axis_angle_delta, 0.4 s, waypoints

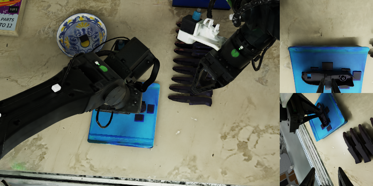R 255 -89 139, -34 56 -75, 59 -50 -64, 39. L 243 74 55, 14 -8 -99, -12 -99 7, 9. Camera 3 2 860, 31 4 -95, 1 -100 -4

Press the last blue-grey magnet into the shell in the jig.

right position: 0.0 0.0 0.0; rotation: -0.25 0.97 0.00 0.1; gripper: 3.8
left position: -0.1 -0.1 -0.9; rotation: 0.29 0.95 0.10 0.2; gripper: 0.0
